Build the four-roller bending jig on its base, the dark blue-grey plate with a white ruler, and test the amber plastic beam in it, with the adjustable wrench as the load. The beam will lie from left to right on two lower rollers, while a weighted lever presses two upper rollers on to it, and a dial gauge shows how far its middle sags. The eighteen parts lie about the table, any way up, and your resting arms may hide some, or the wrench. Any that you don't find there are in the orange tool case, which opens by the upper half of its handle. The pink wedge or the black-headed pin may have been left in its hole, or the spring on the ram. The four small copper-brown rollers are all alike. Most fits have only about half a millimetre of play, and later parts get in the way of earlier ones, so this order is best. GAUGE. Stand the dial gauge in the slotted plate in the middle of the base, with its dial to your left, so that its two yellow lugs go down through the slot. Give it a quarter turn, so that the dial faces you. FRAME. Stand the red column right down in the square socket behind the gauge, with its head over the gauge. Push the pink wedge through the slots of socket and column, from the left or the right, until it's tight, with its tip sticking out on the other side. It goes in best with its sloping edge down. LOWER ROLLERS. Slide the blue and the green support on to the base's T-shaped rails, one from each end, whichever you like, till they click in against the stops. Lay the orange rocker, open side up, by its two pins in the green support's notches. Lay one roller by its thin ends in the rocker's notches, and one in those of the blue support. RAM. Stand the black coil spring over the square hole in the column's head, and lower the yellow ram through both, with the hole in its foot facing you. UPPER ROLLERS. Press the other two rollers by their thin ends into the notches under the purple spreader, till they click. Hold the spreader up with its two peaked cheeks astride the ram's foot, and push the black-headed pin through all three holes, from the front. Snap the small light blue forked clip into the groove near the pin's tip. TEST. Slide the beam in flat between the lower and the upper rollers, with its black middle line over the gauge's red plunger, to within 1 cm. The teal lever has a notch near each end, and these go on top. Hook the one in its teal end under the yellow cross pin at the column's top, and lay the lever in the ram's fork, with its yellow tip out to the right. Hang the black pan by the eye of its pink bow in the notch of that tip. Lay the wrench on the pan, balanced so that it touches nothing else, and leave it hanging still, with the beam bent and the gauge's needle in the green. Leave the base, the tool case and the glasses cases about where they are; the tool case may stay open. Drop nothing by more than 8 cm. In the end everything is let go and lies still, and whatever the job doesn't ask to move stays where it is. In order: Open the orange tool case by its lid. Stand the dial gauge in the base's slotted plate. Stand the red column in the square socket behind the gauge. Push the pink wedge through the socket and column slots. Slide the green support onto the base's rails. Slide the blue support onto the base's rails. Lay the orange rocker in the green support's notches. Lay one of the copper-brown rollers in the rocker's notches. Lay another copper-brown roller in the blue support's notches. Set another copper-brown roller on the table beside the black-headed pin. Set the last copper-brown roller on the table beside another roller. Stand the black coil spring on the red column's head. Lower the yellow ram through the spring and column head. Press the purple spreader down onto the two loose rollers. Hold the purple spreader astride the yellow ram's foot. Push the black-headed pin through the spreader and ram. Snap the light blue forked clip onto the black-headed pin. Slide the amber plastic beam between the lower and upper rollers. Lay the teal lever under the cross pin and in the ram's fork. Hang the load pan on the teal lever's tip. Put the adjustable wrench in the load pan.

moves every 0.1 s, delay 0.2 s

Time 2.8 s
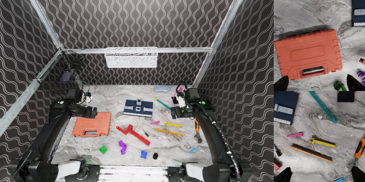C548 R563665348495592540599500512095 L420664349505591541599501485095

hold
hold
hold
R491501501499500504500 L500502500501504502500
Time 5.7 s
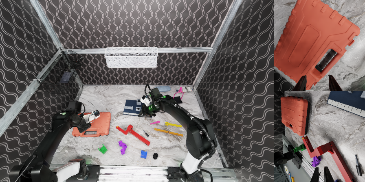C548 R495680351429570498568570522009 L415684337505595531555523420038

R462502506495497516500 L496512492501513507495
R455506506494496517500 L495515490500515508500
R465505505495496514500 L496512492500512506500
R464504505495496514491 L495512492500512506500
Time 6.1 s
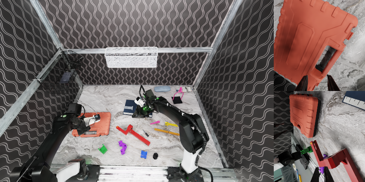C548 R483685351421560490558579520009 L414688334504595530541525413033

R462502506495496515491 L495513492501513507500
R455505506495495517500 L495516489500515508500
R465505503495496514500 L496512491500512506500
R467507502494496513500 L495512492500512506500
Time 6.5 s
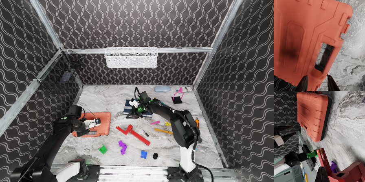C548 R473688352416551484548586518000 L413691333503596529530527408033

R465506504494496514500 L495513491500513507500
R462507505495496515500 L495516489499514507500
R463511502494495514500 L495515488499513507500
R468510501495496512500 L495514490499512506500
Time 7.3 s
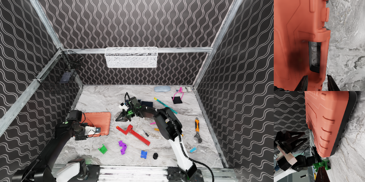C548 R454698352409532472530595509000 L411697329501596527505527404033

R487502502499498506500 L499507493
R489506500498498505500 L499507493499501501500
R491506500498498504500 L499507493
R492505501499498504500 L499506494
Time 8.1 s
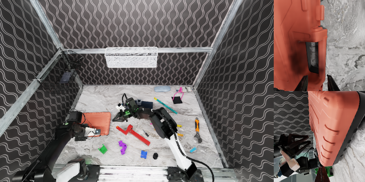C548 R449700353408526470525597508000 L410698328501596527503527404033

R498502500 L500502497
hold
hold
hold
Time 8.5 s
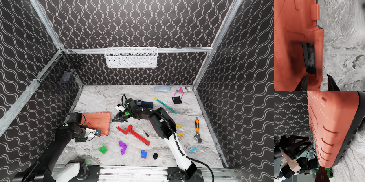C548 R448701353408526470525597507000 L410699327500596527503527404033

hold
hold
hold
hold
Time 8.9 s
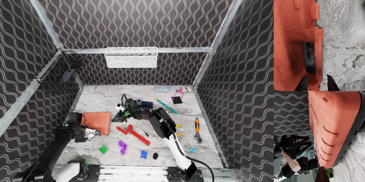C548 R448701353408524469523597507000 L410699327500596527503527404033

hold
hold
hold
L499503502
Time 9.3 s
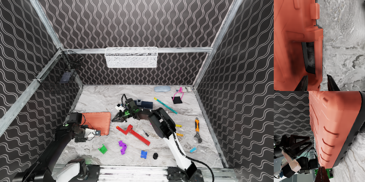C548 R447701353408524469523597508000 L410700327500596527503527404033

L498506504
L498510505
L498513506500500500500
L498514506
L499513506
L499509506
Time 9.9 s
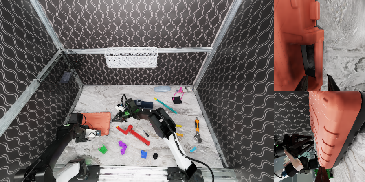C548 R447701353408524469523597508000 L410703328500596527503527404033

L499508506
L499508505
L499510504
L500511502
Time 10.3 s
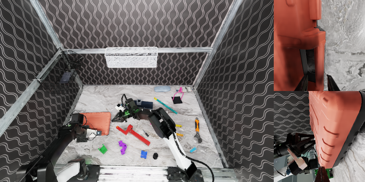C548 R447701353408524469523597508000 L410706329500596528503528404033

L500511502499500500500
L500508502
L500505502
L500503501
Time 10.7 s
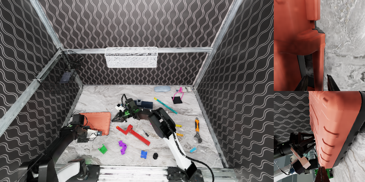C548 R447701353408524469523597508000 L410708329500596527503527404033

L500503500
L500503500
L500502500
hold
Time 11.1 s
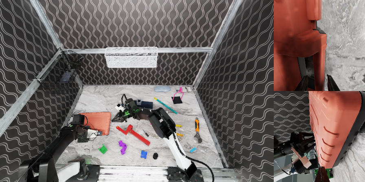C548 R447701353408524469523597508000 L410709329500596527503527404033

hold
hold
L500500500500500500495
L500500500500500500495
L500500500500500500492
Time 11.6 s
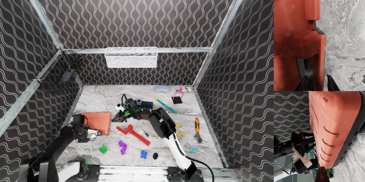C548 R448701353408524469523597507000 L410709329500596527503527404030

L500500500500500500492
L500499500500500500492
L500500500500500500492
L500500500500500500492
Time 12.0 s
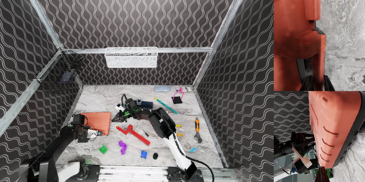C548 R448701353408524469523597507000 L410709329500596527503527404020

L500499501500500500495
L500499501500500500495
L500499501500500500506
hold
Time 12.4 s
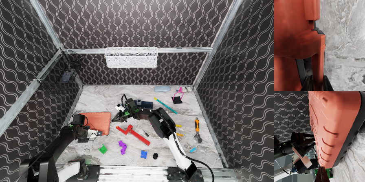C548 R448701353408524469523597507000 L410709329500596526503526404019

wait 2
L500497499498500500500
L500496498496500500500
L500492498494500500500
L500488498494500500500
L500486501496500500500
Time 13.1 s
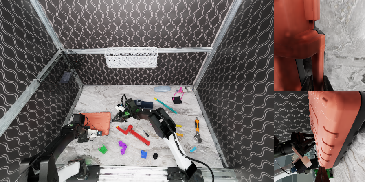C548 R448701353408524469523597507000 L410709329500597524503523403019

L499485503
L500487504
L500489504
L500490505
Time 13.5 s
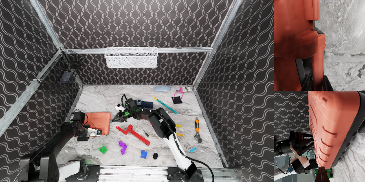C548 R448701353408524469523597507000 L410707329500598518504518402019

L500491505
L500491505
L500491505
L500491505
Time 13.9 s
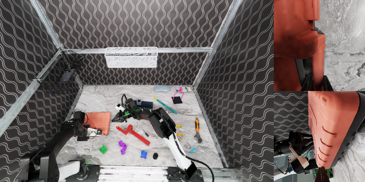C548 R448701353408524469523597507000 L410707329500598518504518402019

L500493505
L500494506
L499495506503501501500
L499495506503501501500
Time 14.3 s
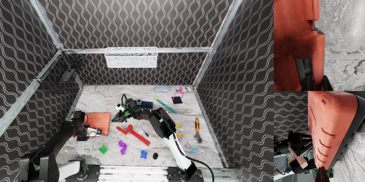C548 R448701353408524469523597507000 L410706328500599516504516401019

L499496506503501500500
L499496507503501500500
L499497507503500500500
L500497507503500500500
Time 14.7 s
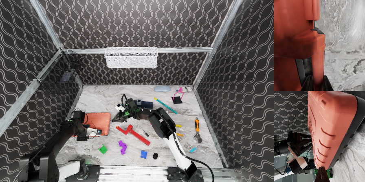C548 R448701353408524469523597507000 L410706328500599516504516401019

L500498506503500500500
L499498506
L499498506
L500498506
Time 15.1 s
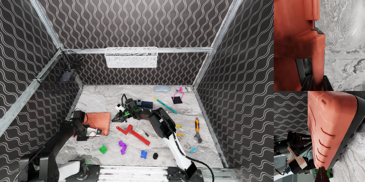C548 R448701353408524469523597507000 L410705328500599516504516401019

L500498506
L500499505
L500499505
L500499504
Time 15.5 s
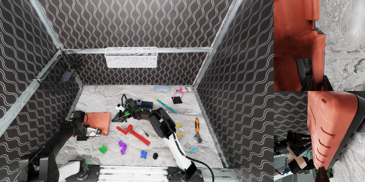C548 R448701353408524469523597507000 L410705329500599517504517402019

L500500502
hold
hold
hold
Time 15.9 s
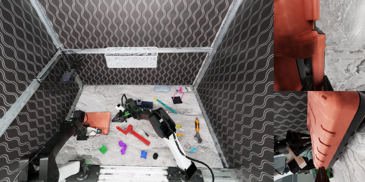C548 R448701353408524469523597507000 L410705329500598518504518402020

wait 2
L501502501502500500500
L500504502504500500500
L500507502505500500500
L500512499505500500500
L501517494
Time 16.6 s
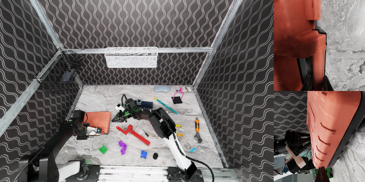C548 R448701353408524469523597507000 L410703332499597525503525403019

L502520489
L502521486497500499500
L502521485496500499500
L502520483495500499500
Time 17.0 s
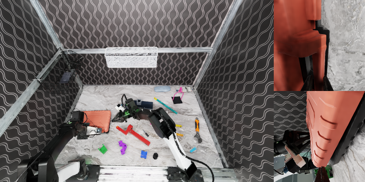C548 R448701353408524469523597507000 L410704333499595530503530405019

L502518484494500499500
L502517483493500499500
L502517483493500499500
L502517483493500499500
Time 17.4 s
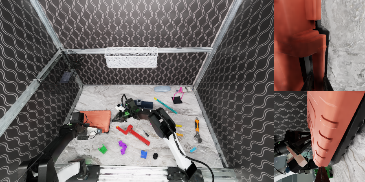C548 R448701353408524469523597507000 L410705333499595532503532405019

L502516484492500499500
L502514484492500499500
L502512484492500499500
L502511484492500499500
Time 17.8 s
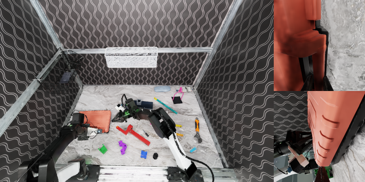C548 R448701353408524469523597507000 L410706333499594533503533406019

L502509485492500499500
L502508485492500499500
L502506487493500499500
L501505487494500499500
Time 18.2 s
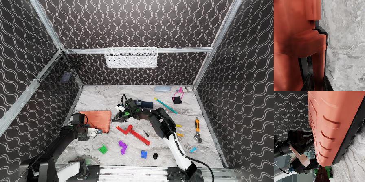C548 R448701353408524469523597507000 L410707333499595532503532405019

L501504487494500499500
L501503489495500499514
L501503491496500499511
L500501497499500500506
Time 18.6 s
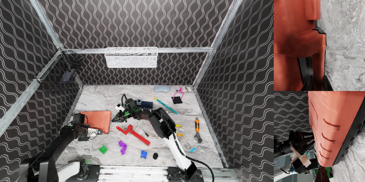C548 R448701353408524469523597507000 L410709330500596528503528404027

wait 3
L499499501498500500500
L499499500496500500500
L499499500493500500500
L500498500491500500500
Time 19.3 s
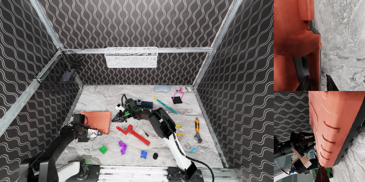C548 R448701353408524469523597507000 L410709330500597525503525403030

L500497500491500501500
L499497499492500501500
L499497500495500501500
L498497500497500501500
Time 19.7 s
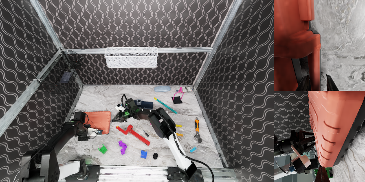C548 R448701353408524469523597507000 L410709330501598518503518402030

L499497500
L499497500
L499497500
L499497501
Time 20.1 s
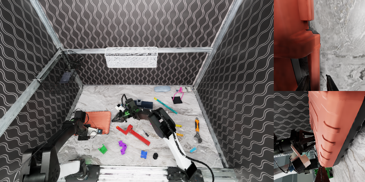C548 R448701353408524469523597507000 L410709330501599516503516401030

L498498502
L498498503
L498498503
L498498504
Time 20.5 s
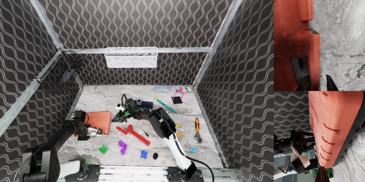C548 R448701353408524469523597507000 L410708329501599514503514401030

L499498505
L499498506
L499499507502499501500
L499499508503498500500
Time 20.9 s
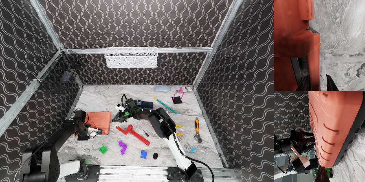C548 R448701353408524469523597507000 L410708329500599513503513401030

L499499508503498500500
L499499508503498500500
L499499508503498500500
L499499508503498500500
L499499508503499500500
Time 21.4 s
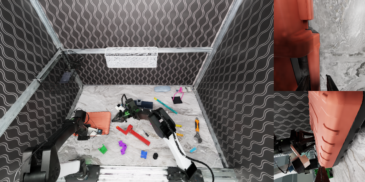C548 R448701353408524469523597507000 L410708329500599512503512401030

L499499508503499500500
L500499508504499500500
L500498508504499500500
L500498507504500500500
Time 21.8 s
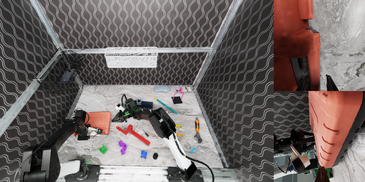C548 R448701353408524469523597507000 L410708329500599512504512401030

L500499506
L500499504
L501499502
hold
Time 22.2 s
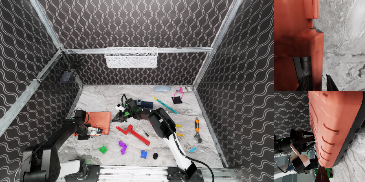C548 R448701353408524469523597507000 L410708330500599514505514401030

hold
hold
hold
L501500499500500500495
L501500499499500500495
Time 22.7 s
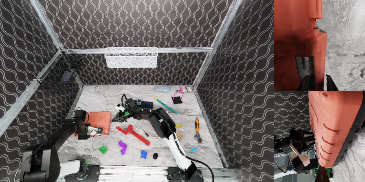C548 R448701353408524469523597507000 L410708331500599515505515401030

L501501499499500500492
L500501499499500500492
L500501499499500500492
L500501500500500500492
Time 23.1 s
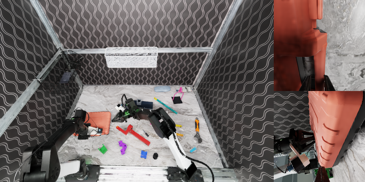C548 R448701353408524469523597507000 L410708330500599514504514401019

L500501500500500500492
L500501500500500500493
L500501500500500500495
L500500500500500500495
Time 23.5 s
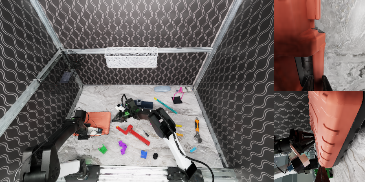C548 R448701353408524469523597507000 L410708330500599514504514401017

L500501500500500500506
hold
hold
hold
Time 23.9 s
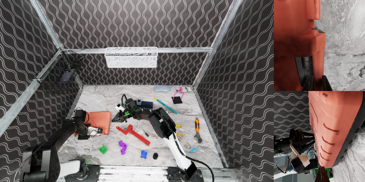C548 R448701353408524469523597507000 L410708330500599514504514401017

L500497498497500500500
L500494495494500500500
L499490498493500500500
L499486502494500500500
L499488501495500500500
L499492501
L499494501
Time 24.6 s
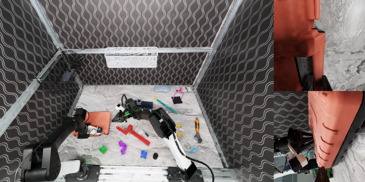C548 R448701353408524469523597507000 L410706331500600509504509400017

L499495501
L499495501
L499495501
L499495501
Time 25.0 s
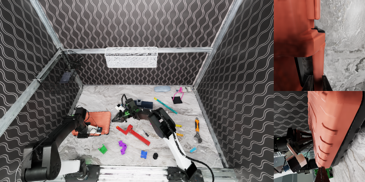C548 R448701353408524469523597507000 L410706331500600508504508400017

L499496501
L499497501
L499498501
L499498501
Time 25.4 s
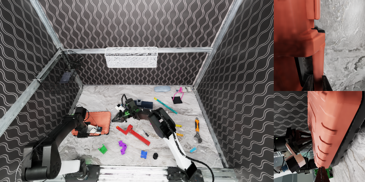C548 R448701353408524469523597507000 L410705331500600507504507400017

L500499501
L500497500499500500500
L500495498497500500500
L500490498494500500500
L500487498492500499500
